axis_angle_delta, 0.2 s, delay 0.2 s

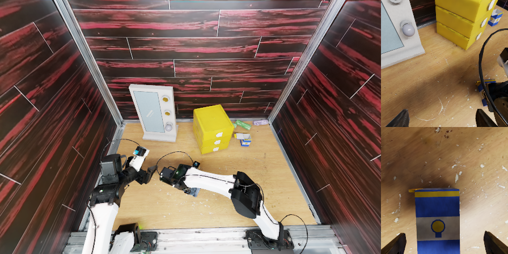R 234 52 69, 31 -19 -93, -51 -86 1, 80. L 265 238 242, 70 -49 -51, -57 -82 1, 70. Camera -76 60 882, 66 -2 -75, -2 -100 1

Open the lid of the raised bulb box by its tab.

right position: 1.1 0.2 -2.2; rotation: 0.52 -0.28 0.81 1.3; gripper: 8.0
left position: 0.0 0.0 0.0; rotation: 0.62 0.07 0.78 0.1; gripper: 7.0
